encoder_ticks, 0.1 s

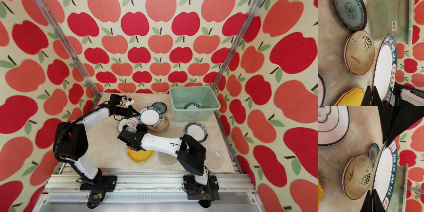R joints 67 112 85 -36 57 -21, 302 44 151, 87 -12 -48, 45 -23 86, 5. L joints -10 105 77 -30 54 -26, 393 92 155, 16 -85 -51, -10 -52 85, 5. Camera -53 -54 793, 63 0 -77, 0 -100 0
2810,3322,3014,1637,2702,1807,5,1933,3245,2925,1704,2658,1755,5

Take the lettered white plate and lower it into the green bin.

2806,3298,2995,1648,2676,1788,0,1934,3244,2924,1707,2663,1754,0
